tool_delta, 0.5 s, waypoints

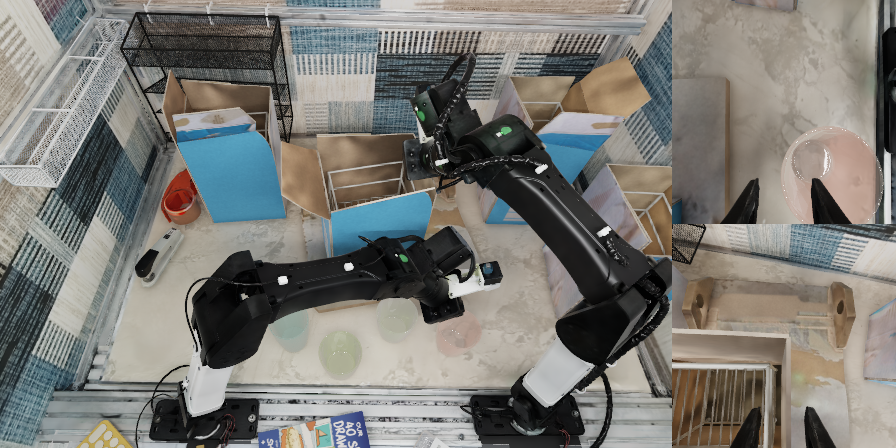R 144 556 523, -11 74 66, 98 -1 18, 29. L 211 740 317, 58 81 6, 11 0 -99, 36. Camera 861, -2 83 56, 100 2 0

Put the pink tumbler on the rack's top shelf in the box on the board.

R494503507500504501499 L500500500501500500499
